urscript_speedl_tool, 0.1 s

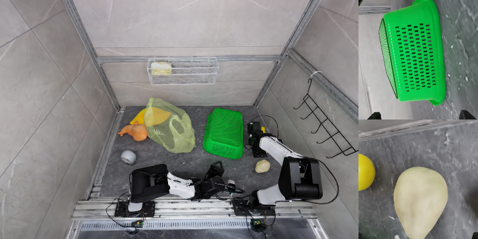R 484 786 433, 56 78 26, 1 31 -95, 90. L 206 777 304, 51 37 78, -21 93 -30, 67. Camera 883, 0 77 64, 100 0 0

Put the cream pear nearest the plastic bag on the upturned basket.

speedl(in_tool([-0.004, 0.010, 0.097, -0.03, -0.01, -0.02]), a=5) # right
rq_move(8) # right
speedl(in_tool([0.000, 0.000, 0.000, 0.00, 0.00, 0.00]), a=5) # left
rq_move(69) # left
